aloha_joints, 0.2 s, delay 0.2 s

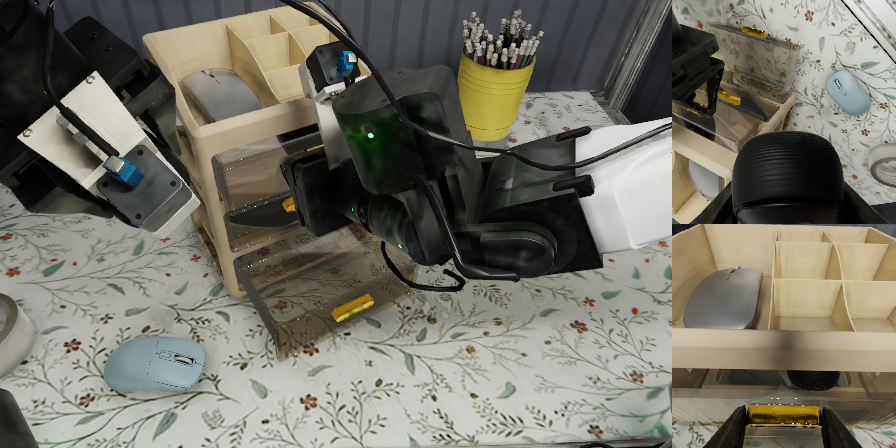R joints 67 82 48 11 37 13, 250 34 208, 83 45 -33, 48 -88 1, 50. L joints -48 64 87 -91 -4 91, 144 166 279, 30 -23 -93, -61 70 -37, 60. Camera -133 30 497, 71 -3 -70, -4 -100 1
[-0.840, 1.122, 1.515, -1.580, -0.076, 1.584, 0.68, 1.171, 1.423, 0.834, 0.191, 0.652, 0.229, 0.57]

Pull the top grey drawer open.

[-0.840, 1.122, 1.515, -1.580, -0.076, 1.584, 0.56, 1.306, 1.243, 0.699, 0.060, 0.821, 0.327, 0.52]
